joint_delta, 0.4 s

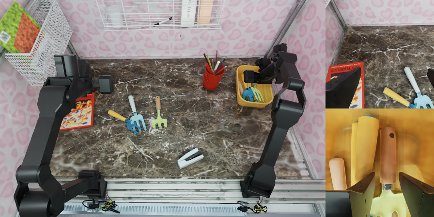R joints -19 139 122 -57 -9 -16, 517 -451 37, 31 6 -95, -1 -100 -7, 31. L joints -1 69 73 -45 -1 0, 347 300 272, 76 0 -65, -1 -100 -2, 85. Camera -105 23 813, 52 2 -86, 0 -100 -2

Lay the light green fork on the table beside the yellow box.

R498503480524498499501
